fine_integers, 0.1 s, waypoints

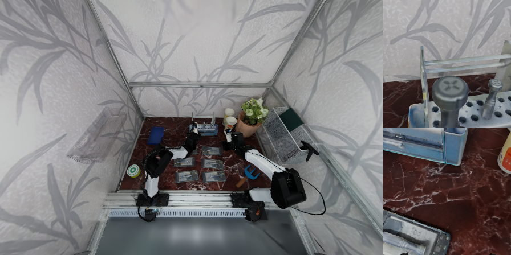R 364 -202 134, 68 19 -71, 27 -96 0, 59. L 461 27 183, 98 -14 -14, -15 -99 0, 14. Camera -111 53 895, 63 1 -77, 1 -100 0
36417,-20199,13443,-27872,-3846,-11456,5947,46083,2736,18340,22947,-1698,19965,1378

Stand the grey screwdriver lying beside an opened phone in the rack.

36430,-20262,13417,-27815,-3881,-11547,5958,46648,2668,18237,22886,-1662,20005,800
